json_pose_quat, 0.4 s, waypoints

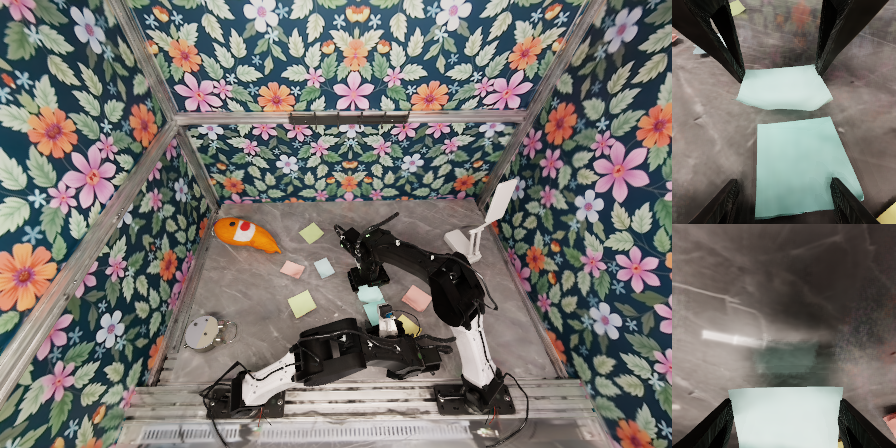R 313 -41 44, -3 -2 -100, 24 -97 2, 74. L 211 -67 17, 86 20 -47, 21 -98 -3, 67. Camera -122 62 893, 64 0 -77, -1 -100 -1
{"right": {"position": [0.313, -0.041, 0.044], "rotation": [0.010, 0.993, 0.120, -0.016], "gripper": 0.074}, "left": {"position": [0.211, -0.067, 0.017], "rotation": [0.068, -0.853, -0.081, -0.512], "gripper": 0.067}}

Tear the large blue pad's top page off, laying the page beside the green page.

{"right": {"position": [0.320, -0.041, 0.057], "rotation": [0.001, 0.993, 0.119, 0.000], "gripper": 0.070}, "left": {"position": [0.213, -0.072, 0.037], "rotation": [0.051, -0.849, -0.091, -0.517], "gripper": 0.066}}
